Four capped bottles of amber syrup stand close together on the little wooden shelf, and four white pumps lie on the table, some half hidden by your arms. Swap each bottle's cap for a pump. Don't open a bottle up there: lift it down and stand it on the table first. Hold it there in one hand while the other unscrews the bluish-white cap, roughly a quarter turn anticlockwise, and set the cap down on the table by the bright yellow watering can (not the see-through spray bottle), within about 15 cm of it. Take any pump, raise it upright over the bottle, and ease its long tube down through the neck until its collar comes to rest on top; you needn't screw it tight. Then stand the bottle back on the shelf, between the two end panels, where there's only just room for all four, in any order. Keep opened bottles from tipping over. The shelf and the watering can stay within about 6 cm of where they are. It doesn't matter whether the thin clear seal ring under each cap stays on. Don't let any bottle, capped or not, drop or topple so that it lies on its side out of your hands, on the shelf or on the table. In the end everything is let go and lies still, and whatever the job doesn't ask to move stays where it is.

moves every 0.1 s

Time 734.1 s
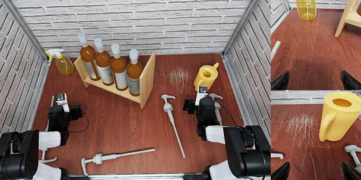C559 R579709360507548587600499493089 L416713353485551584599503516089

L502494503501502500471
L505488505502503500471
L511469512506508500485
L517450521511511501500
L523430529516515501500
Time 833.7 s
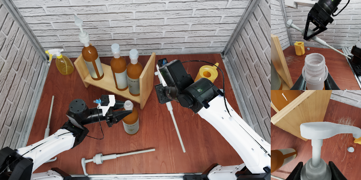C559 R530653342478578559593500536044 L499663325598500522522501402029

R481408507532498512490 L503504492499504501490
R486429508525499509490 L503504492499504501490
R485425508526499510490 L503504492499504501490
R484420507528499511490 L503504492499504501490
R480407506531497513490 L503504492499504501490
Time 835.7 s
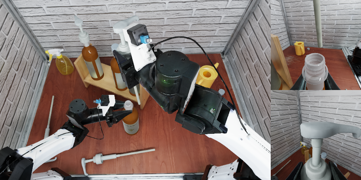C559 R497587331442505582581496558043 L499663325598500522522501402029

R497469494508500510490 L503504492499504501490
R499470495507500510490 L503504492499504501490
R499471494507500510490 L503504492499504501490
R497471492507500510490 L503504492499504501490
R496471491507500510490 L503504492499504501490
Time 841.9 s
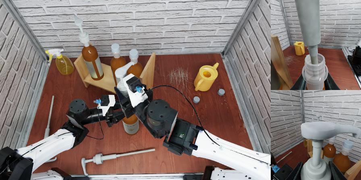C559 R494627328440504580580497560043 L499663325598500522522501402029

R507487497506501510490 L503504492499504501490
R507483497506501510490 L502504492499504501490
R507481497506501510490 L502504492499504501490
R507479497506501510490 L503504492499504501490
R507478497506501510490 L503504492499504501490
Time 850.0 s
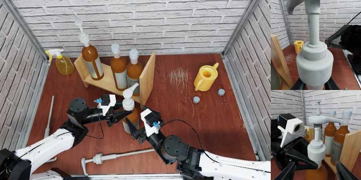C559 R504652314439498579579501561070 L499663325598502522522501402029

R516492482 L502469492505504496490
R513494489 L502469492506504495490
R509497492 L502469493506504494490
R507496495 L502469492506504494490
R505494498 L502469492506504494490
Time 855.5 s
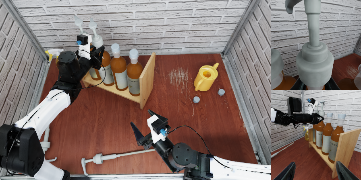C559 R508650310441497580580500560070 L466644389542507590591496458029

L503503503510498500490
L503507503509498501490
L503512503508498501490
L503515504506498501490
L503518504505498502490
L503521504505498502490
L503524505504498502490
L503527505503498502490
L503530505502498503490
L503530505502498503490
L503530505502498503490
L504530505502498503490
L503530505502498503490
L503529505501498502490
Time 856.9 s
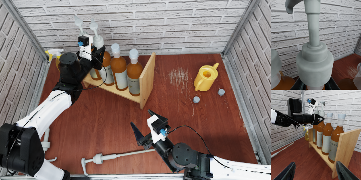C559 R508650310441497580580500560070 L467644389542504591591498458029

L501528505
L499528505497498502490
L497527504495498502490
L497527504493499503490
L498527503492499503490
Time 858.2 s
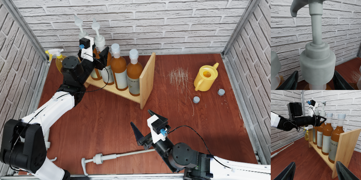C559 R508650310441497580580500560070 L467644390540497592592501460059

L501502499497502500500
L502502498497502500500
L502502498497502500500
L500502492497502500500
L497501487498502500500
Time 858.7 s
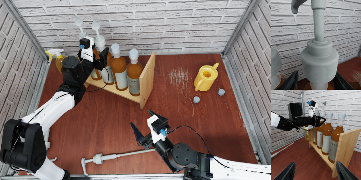C559 R508650310441497580580500560070 L467645391539499592592501461060

L491498473
L485495461
L486488461
L491484459502503498500
L497489456501504499500
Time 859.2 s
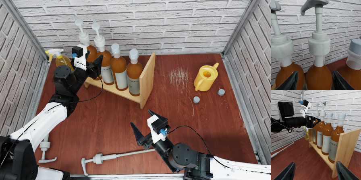C559 R508650310441497580580500560070 L461645378539500592592501461060

L500497456500504499500
L516498464499505499500
L532498472499506499500
L544501477498507500500
L531503483498504500500
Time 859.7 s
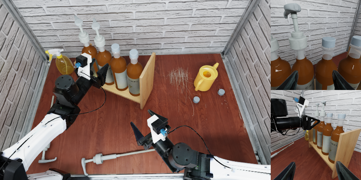C559 R508650310441497580580500560070 L471644367547500588588501453060

L527502484498502500500
L529500484499501500500
L535499481499502500500
L528498484
L522498489500501500500
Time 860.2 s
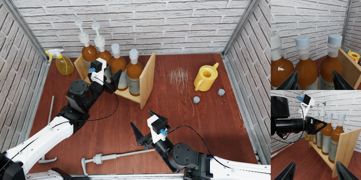C559 R508650310441497580580500560070 L483645361551501586586501449060

L518497492
L519497492500501500500
L520496492
L517495494
L514493496
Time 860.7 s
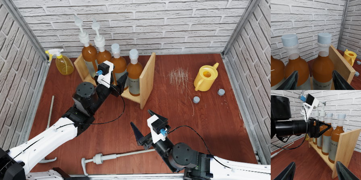C559 R508650310441497580580500560070 L490646358552502585585501448060

L510493497501500499500
L509492497
L509492497501501499500
L512492496
L513492496
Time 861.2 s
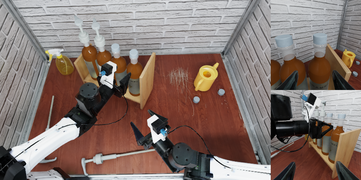C559 R508650310441497580580500560070 L492646358552502585585501448060

L511493496
L507493497
L504493498
L504493499
L504493498
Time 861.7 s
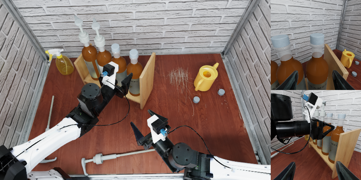C559 R508650310441497580580500560070 L494646357552502585585501448060

L504492498
L504493498
L502496499
hold
hold
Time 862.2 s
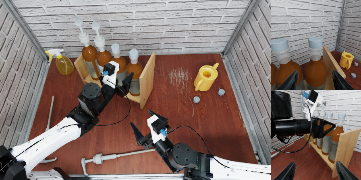C559 R508650310441497580580500560070 L495644357553501585585501447060

hold
L503500504
L505500508
L512500518
L516501525
L519501530
L518501531
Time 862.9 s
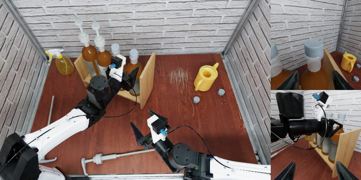C559 R508650310441497580580500560070 L501645366553503585585501447060

L514499525
L510497519
L504497510501501499492
L500497505501501499492
L498499503500501500495
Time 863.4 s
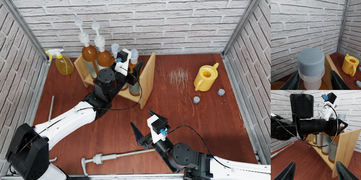C559 R508650310441497580580500560070 L505645371553502585585501447052

L498499503
L498499503
L498500503
L498501502500501500490
L499501501500501500490
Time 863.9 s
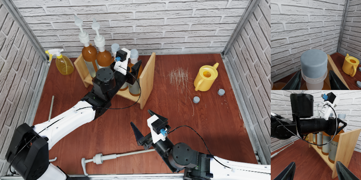C559 R508650310441497580580500560070 L504644372553502585585501447045

L501501500500500500494
hold
hold
hold
L500500500500500500460
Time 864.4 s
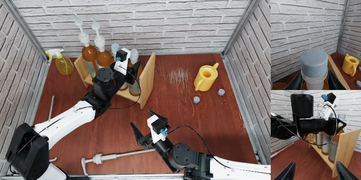C559 R508650310441497580580500560070 L504645372553502585585501447036

L500499500501500499460
L500500499501500500471
L500500499501500500471
L500500499501500500471
L499484499504500497490
L499469499508500494490
L499464498509500493490
L498449497512500491490
L497434496515500489490
L496433496515500488490
L496434495516500488490
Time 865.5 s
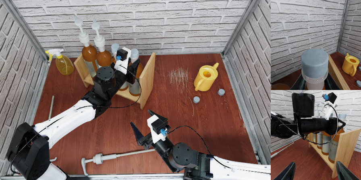C559 R508650310441497580580500560070 L504645372553503585585501447030

L495434494516500488490
L495434494516500488490
L495434494516500488490
L496434494516500488490
L495435493516500488490
L492436488517500487490
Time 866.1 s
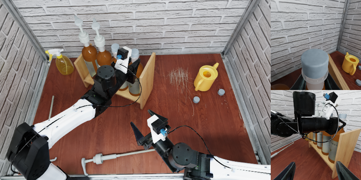C559 R508650310441497580580500560070 L505645372553505584584501447030

L489437483517500487490
L483438469517499487490
L476438457516499487490
L477439458516500487490
L480439464517500487490
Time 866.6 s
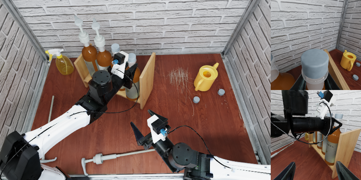C559 R508650310441497580580500560070 L502644366553507584584501446030

L480439463517500486490
L475439455518500485490
L477439459518500485490
L480439462517500485490
L482439467518504485490
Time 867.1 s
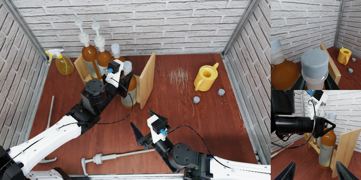C559 R508650310441497580580500560070 L497644356554509584584502445030

L479439464520509485490
L479443464520516486490
L482447467520522487490
L484451471520526487490
L487453470521528487490
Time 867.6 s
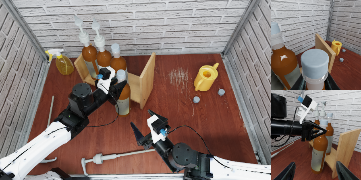C559 R508650310441497580580500560070 L491651350567515572574498432030

L489457466520531488490
L492460462520533488490
R494500502498502499494 L492463459519535488490
R489499503497504498493 L491469457518536489490
R490499502497504498500 L497463462520529489490
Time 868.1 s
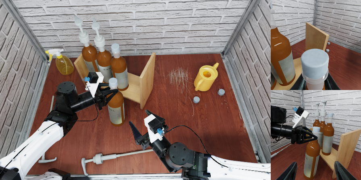C559 R506650310441499581581499559064 L483658344585516550552487416030

R488500504495505497500 L499466465519526490490
R487501506494507497500 L499471468518524491490
R482501508492509496500 L496479468514524492490
R481504508492510495500 L492490471511522494490
R476504508489512494500 L489503470506523494490
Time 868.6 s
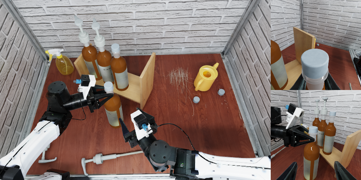C559 R497647311448506585585500552064 L480656338594508533534488407030

R470503508487514493500 L488514468503525495490
R474504507488513493500 L490515469501523495490
R476507505487514492500 L494517471502519496490
R481510503487514491500 L498516473503516496490
R480509502487514492500 L499516476504513497490
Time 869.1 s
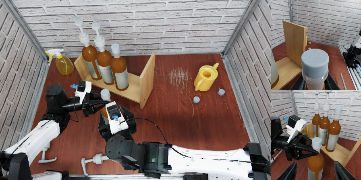C559 R482643313460521589592502540064 L477663334598505518519486403030

R491513501490511492500 L499513480503511497490
R498517503490511491500 L498512483502508498490
R500517505490512491500 L499516485500507498490
R497513506490512492500 L498518486498505499490
R500514506491511492500 L498520488496505499490
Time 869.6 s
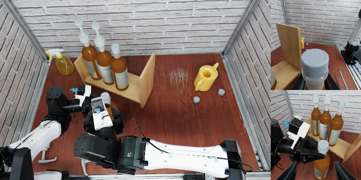C559 R474643314470533590595503530064 L477663331599502513513493401030

R507518506492510492500 L498517489497503500490
R510517508492510492500 L498514490498503500490
R510516509493509492500 L498511491500502500490
R508515510493509493500 L498508491501502499490
R509516508494507493500 L498508491
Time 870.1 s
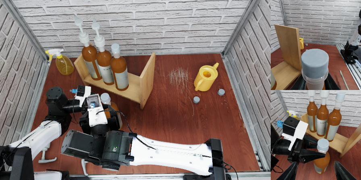C559 R473644315479541589598502522064 L477663331599502512512495401030

R509515505496505494500 L498508492
R509514503497503494500 L498510492
R508511503498503495500 L498510492
R506510503498502496500 L498509491
R505509504499502496500 L498509491
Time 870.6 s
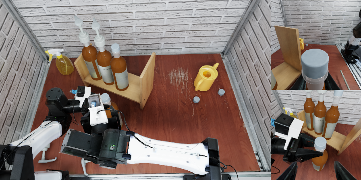C559 R474646315482544588598500519064 L477663331599501511511497401030

R504508504499502497500 L498509491
R502507503499501497500 L498509493
R501504501 L499509496496500501490
L499509498496499501490
L500509499495499501490
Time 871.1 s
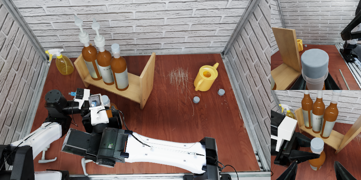C559 R475648316485546588598497518064 L477663329600500509509500400030

R500498500 L500509499495499501490
R500498500 L500508500495499501490
L500508500494499501490
R500498500 L500508501494499501490
R500498500 L500508501494499500490
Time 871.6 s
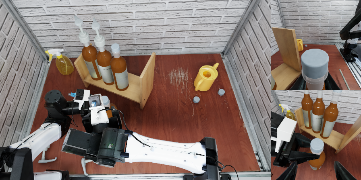C559 R475648316485546588598497518064 L476663328600501510510500400030

R500498500 L500508501494500500490
R500498500 L500508500495500500490
L500508500495500500490
R500498500 L500508501495500500490
R500498500 L500508501495500500490
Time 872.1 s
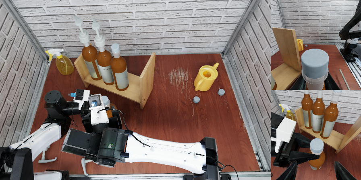C559 R475648316485546588598497518064 L476663328599500510510500401030

L500507501495500500490
L500507501495500500490
L500507500495500501490
L500507500495500501490
L500507500496500501490
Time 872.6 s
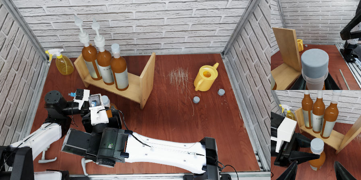C559 R475648316485546588598497518064 L476663329599500510510500401030

R500500504 L500502500498500500490
R500503508 L500498500501500500490
R499507518
R499513525
R499516529
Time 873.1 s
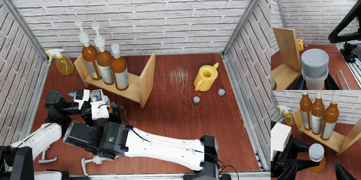C559 R475650322486546588599498517064 L476663329599500510510500401030

R497515530
R496510523
R495507516
R495505507501498500488
R496505502500498500488
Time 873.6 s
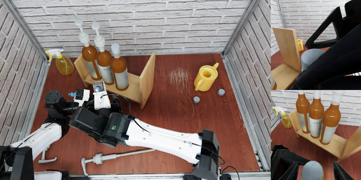C559 R475653331486545588599499516055 L476663329599500510510500401030

R498505500500498499494
R499506499
R500506499
R500505499
R501504499500500499489
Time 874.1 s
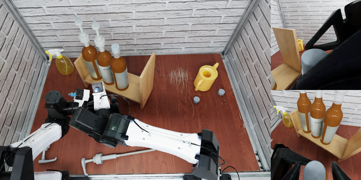C559 R474654331485545588598498517050 L476663329599500510510500401030

R501502499500500500489
R501500499500500500494
hold
R500497499
R500497500
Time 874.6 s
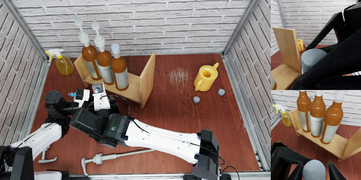C559 R474655331486546588598497518042 L476663329599500510510500401030

R500497500500500501460
R500497500500500501460
R502498500500501500469
R502498500500501500469
R502498500500501500469
R502498500500492500490
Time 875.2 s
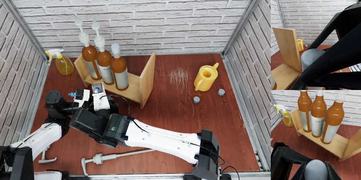C559 R474655331484546588598498519031 L476663329599500510510500401030

R501498500500484500490
R499498499500476500490
R497497499501472500490
R495497499501470499490 L498499502
R495498499501470499490 L498499502
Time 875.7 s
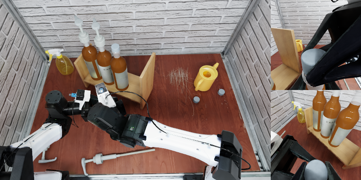C559 R474655330459546579589500546031 L477663328600500509509501400030

R495497499501470499490 L497499502
R496497499502470499490 L497499502
R496497499502469499490 L497499502
R496498498502469500490 L497499502
R497498498502469500490 L497499503
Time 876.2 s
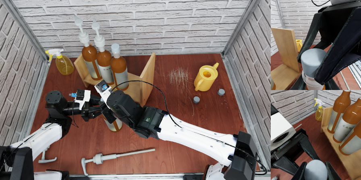C559 R473655330434548558566501575031 L477663328600500509509501400030

R497497498503470501490 L497499503
R497497498503470501490 L497499502
R498497498503470502490 L497499502
R498498497502469502490 L497499502
R498497497502469502490 L497499502
